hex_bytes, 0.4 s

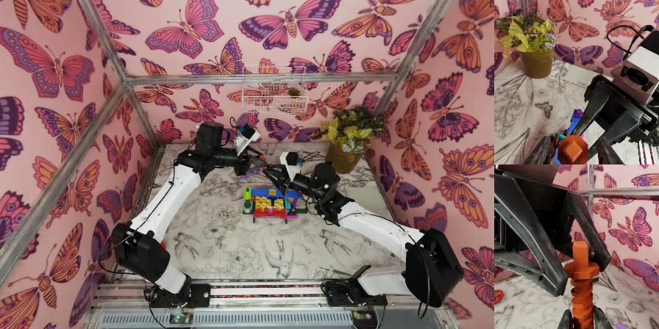R 60 573 442, -87 0 49, 49 0 87, 16. L 37 531 451, 93 33 19, 26 -19 -95, 43. Camera 885, -1 78 63, 100 2 0

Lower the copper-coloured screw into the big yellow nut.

800800800800800800FFF8028028078037F9807FFF
